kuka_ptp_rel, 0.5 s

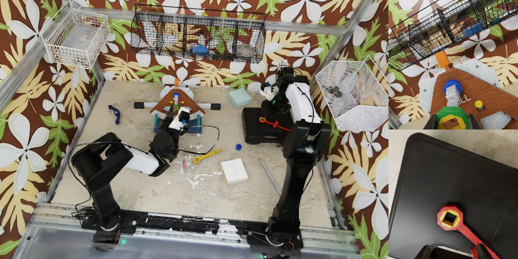R joints -2 128 124 -74 -5 -25, 483 -303 122, 19 8 -98, 39 -92 0, 45. L joints -43 100 35 79 -43 37, 381 100 225, 99 -1 17, 7 -89 -45, 31. Camera -158 2 876, 57 2 -82, 8 -100 3

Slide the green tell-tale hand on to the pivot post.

R: GRIP(46.1)
L: PTP_REL {A1 1.60, A2 1.29, A3 2.42, A4 -1.47, A5 1.49, A6 -0.54}
L: GRIP(0.0)
